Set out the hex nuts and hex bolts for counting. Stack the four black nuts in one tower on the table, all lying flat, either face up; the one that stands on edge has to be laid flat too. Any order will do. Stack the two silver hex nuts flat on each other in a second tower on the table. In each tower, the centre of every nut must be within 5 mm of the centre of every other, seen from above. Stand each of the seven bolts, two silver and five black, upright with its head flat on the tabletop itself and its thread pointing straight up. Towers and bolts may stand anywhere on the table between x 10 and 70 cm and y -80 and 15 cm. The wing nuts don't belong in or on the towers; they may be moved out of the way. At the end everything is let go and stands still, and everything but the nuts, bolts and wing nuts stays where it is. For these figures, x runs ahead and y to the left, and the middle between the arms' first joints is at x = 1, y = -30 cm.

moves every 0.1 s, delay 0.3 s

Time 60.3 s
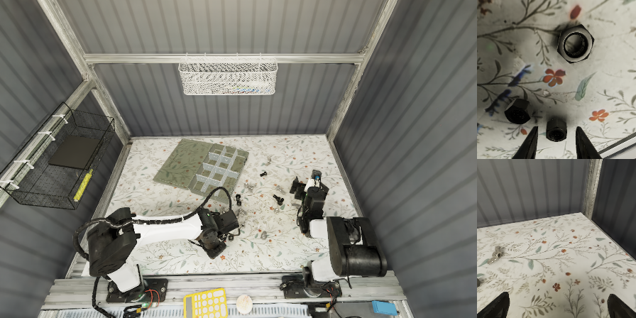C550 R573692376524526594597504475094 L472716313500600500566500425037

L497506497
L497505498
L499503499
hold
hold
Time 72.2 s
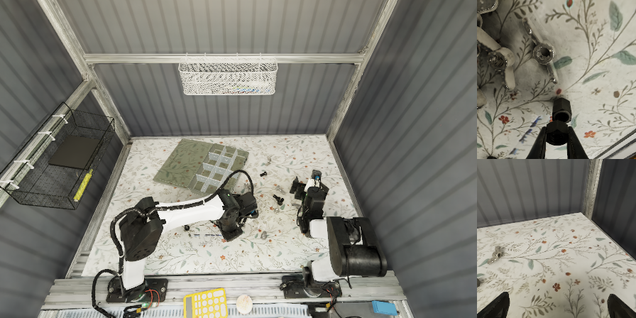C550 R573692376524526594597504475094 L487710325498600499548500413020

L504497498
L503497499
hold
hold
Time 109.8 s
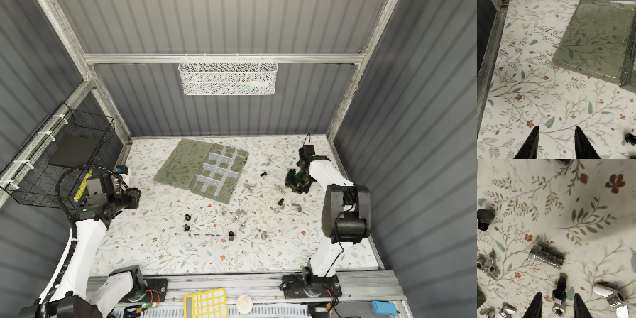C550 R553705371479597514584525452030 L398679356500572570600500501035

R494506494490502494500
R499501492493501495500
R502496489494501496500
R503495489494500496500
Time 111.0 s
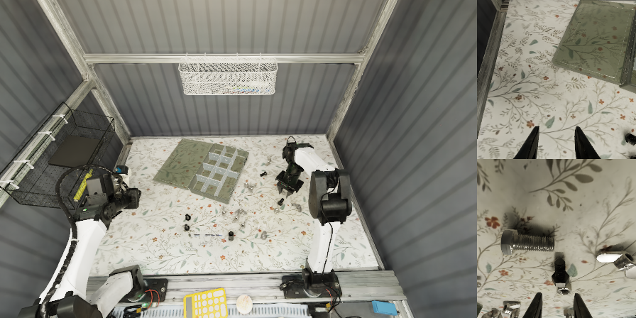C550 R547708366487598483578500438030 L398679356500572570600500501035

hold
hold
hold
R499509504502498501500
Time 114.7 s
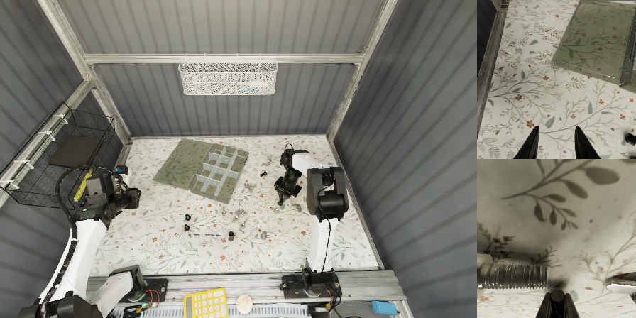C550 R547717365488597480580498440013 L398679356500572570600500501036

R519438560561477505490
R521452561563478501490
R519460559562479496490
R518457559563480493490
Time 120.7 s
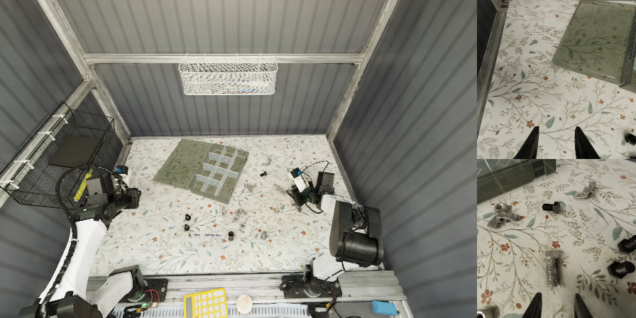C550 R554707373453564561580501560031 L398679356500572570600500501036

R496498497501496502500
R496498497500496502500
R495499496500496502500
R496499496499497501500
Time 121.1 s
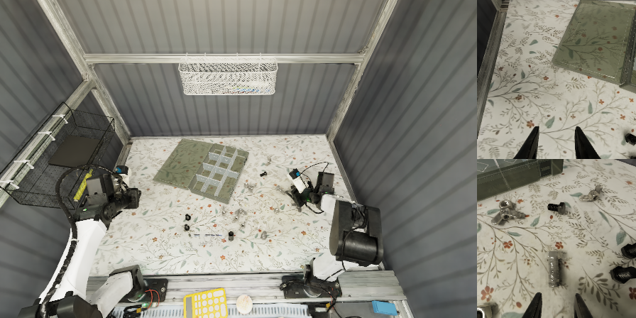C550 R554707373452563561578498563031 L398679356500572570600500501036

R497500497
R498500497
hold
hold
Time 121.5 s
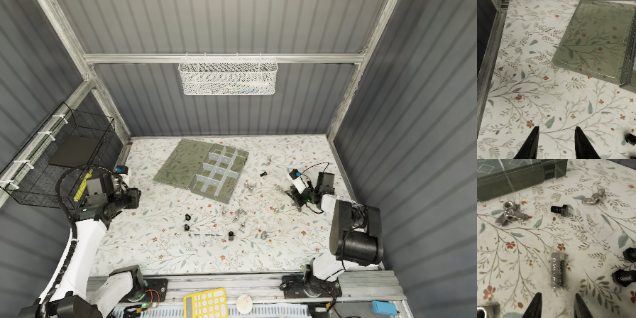C550 R553707373450562560576498565031 L398679356500572570600500501036

hold
hold
hold
hold
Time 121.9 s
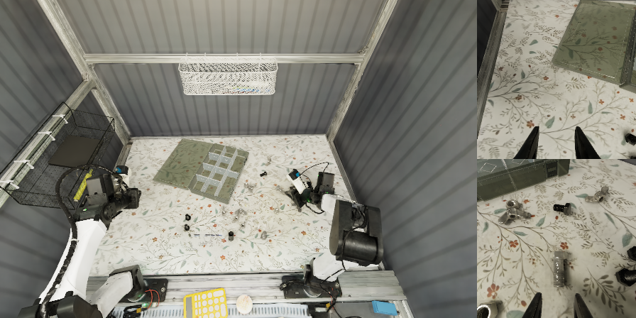C550 R553707372449563559575500566031 L398679356500572570600500501036

R499503509504501500500
R498507517507501499500
R496515517505501500500
R494522513
R493522507500501500500
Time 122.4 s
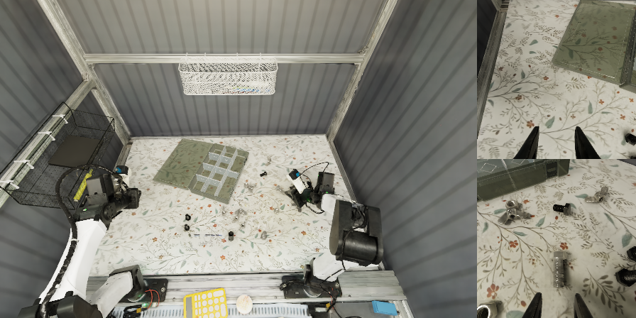C550 R553707373449562560575499566031 L398679356500572570600500501036

R493520504
R495519500498501500500
R496519498497502500500
R498515497497502499500
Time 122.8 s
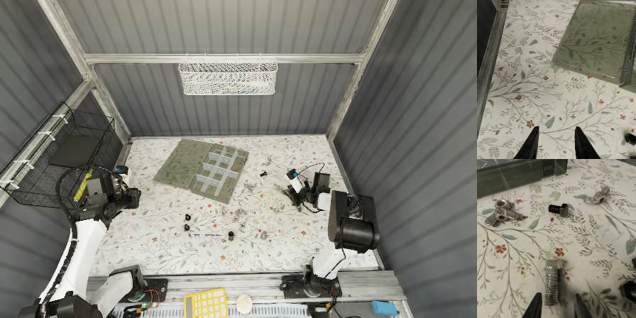C550 R551712377448560560575498566031 L398679356500572570600500501036

R499511497498502499500
R500509498
R501509497498502499500
R501509497498502499500
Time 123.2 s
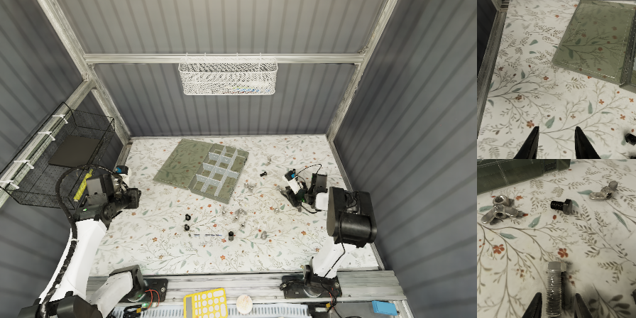C550 R550715377447561559574499567031 L398679356500572570600500501036

R501509497498502499500
R500509497498502499500
R500506498
R500503500
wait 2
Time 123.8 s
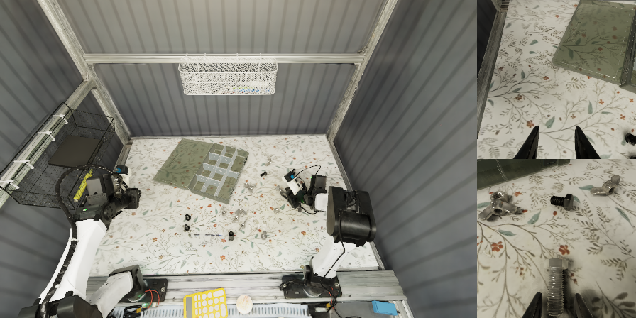C550 R550717377448562559575500566031 L398679356500572570600500501036

hold
hold
hold
R500500499500500500469
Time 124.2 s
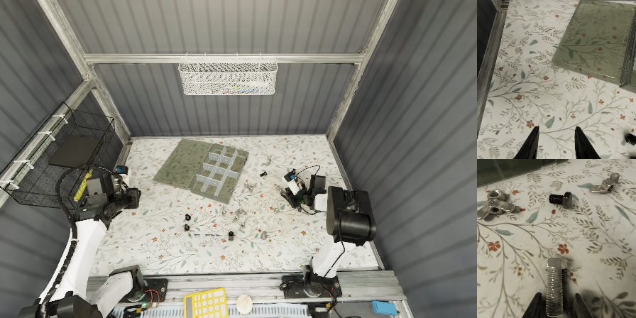C550 R550717377449562559576499566031 L398679356500572570600500501036

R500500499500500500469
R500500499500500500486
R500500499500500500486
R500500499500500500486
R500500499
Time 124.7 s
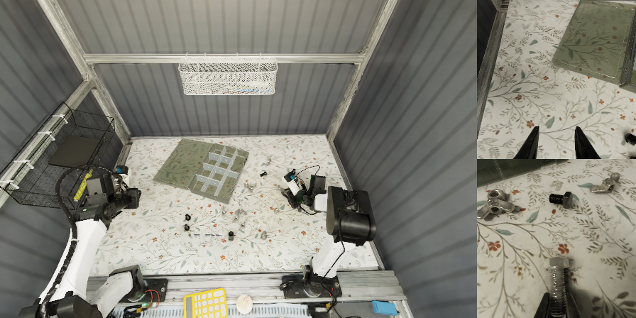C550 R550717377449562559576499566016 L398679356500572570600500501036

R500500500
R499489496497500501490
R499478492495500501490
R508482478482495481490
R519487469473489462490
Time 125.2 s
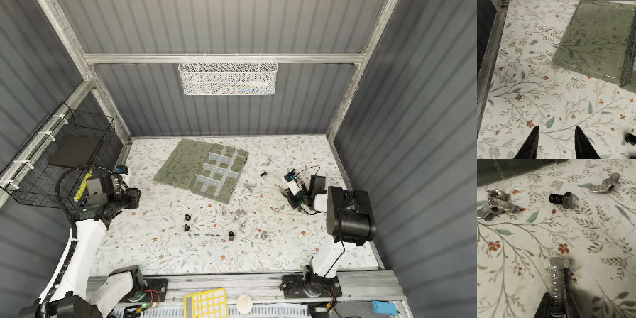C550 R550717377449562560576499566015 L398679356500572570600500501036

R525485483475480446490
R530487488477474439490
R531489495478468438490
R533490501478465439490
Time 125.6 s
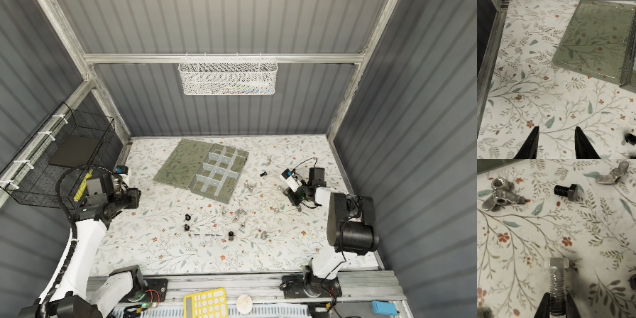C550 R551712375460578548572495569015 L398679356500572570600500501036

R532489505476462440490
R530484508476460441490
R527482512475459442490
R526481514474459443490
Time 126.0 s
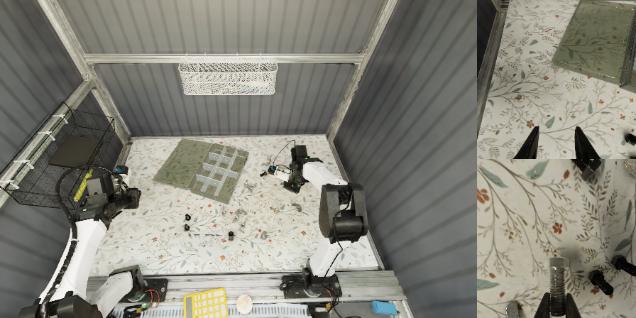C550 R555707380499596527538475589015 L398679356500572570600500501036

R520486519480466451490
R515491522486472459490
R509501514492483475490
R503508509497492488490
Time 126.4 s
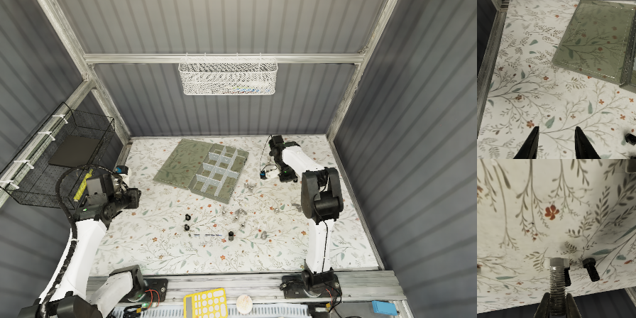C550 R556705389539590518489485598015 L398679356500572570600500501036

R504509502498497494490
R505508498497499496490
R506506495496499495490
R507503495496499495490
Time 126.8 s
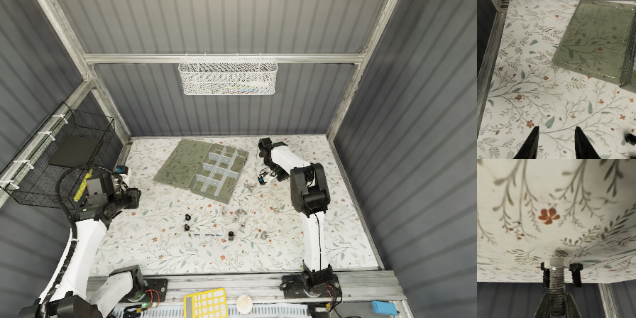C550 R556708394553583520471496596015 L398679356500572570600500501036

R507501495496499495490
R506500495496499495490
R506500495496499495490
R506500495496499495490
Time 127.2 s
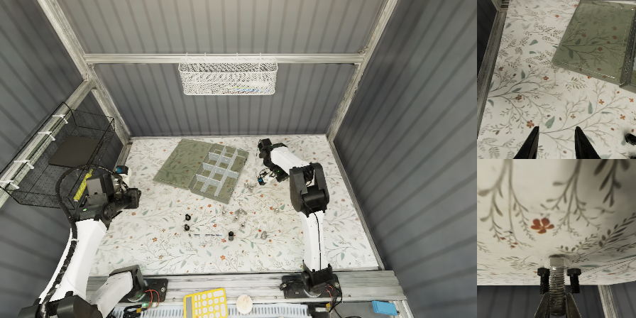C550 R556710394553583520471495596015 L398679356500572570600500501036

R506500495496499496490
R505500495496499496490
R504500495497499498490
R503500497
R501500498
hold
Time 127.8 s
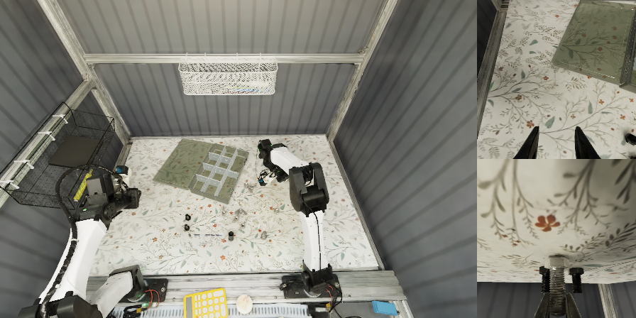C550 R557710394555581519471498596015 L398679356500572570600500501036

hold
hold
hold
R500500500500500500526
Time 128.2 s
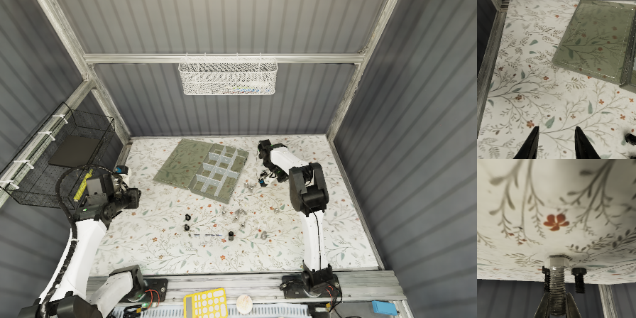C550 R557710393556581518470500595015 L398679356500572570600500501036

R499500500500500500526
R499500500500500500521
hold
hold
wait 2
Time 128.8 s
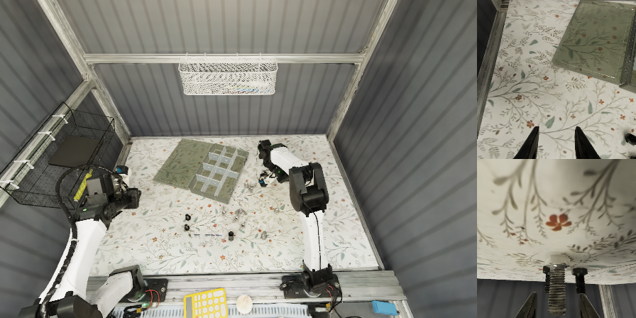C550 R557710393556581518470500595040 L398679356500572570600500501036

hold
R500488500
R500477500
R490462493502507508500
R479452485504514515500
R452459490514526532500
R427468497524536547500
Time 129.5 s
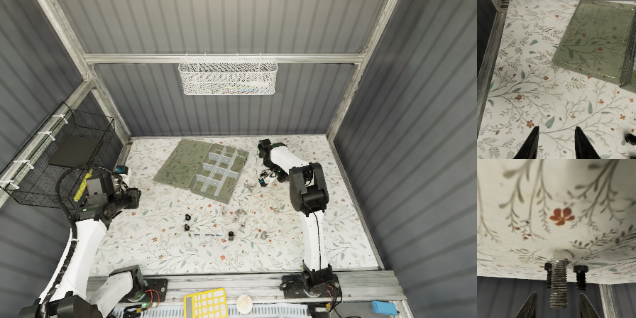C550 R557709393556581517470501595040 L398679356500572570600500501036

R414481499525541553500
R411490501522541555500
R412497501515540556500
R413500502510539556500
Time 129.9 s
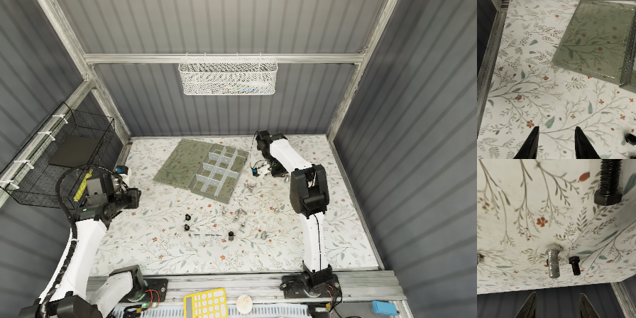C550 R545699392538591517494484599040 L398679356500572570600500501036

R417499503505535554500
R420495504502532551500
R442497500501521536500
R462499497500512522500
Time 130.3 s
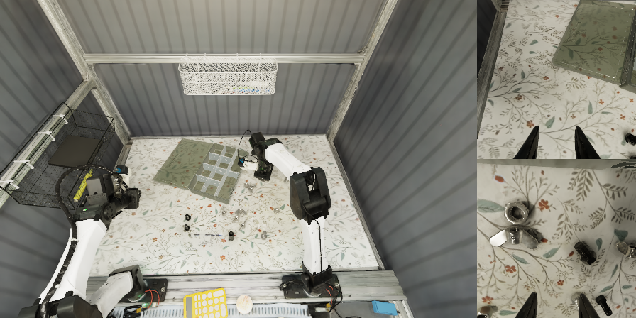C550 R526703389507598520534479592040 L398679356500572570600500501036

R477493499502505514500
R483487504504503511500
R485484507505502510500
R486483507506501509500
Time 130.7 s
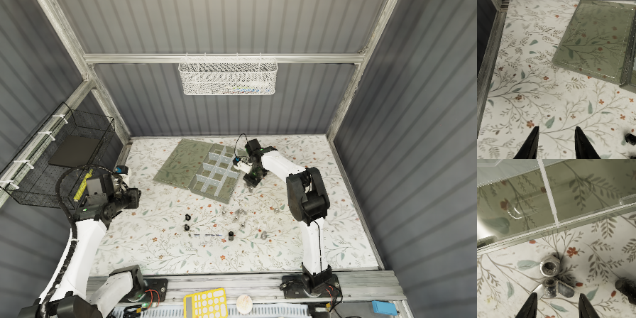C550 R512710386483597517560496580040 L398679356500572570600500501036

R487483506506501508500
R487483506505500508500
R488483506505500507500
R491485505504500505500
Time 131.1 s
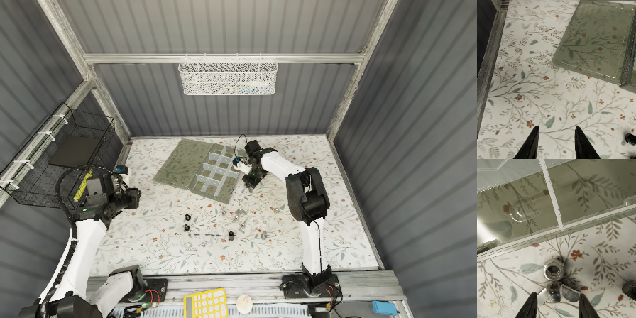C550 R511711385480597517562499579040 L398679356500572570600500501036

R494491503503500503500
R497496502
hold
hold
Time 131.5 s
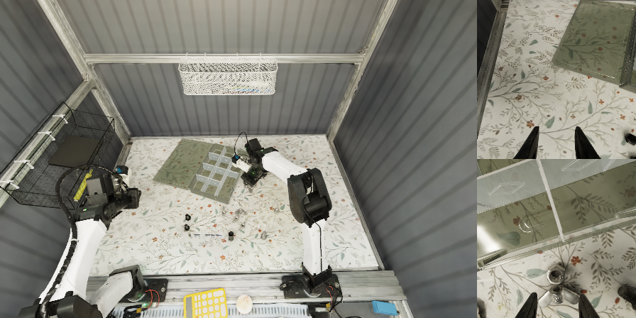C550 R508708387475595521562499578040 L398679356500572570600500501036

R501502500
hold
R501502500
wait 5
R499508503501502500500
R497515506502505501500
R498522505502505501500
R500528501500503499500
R501528499
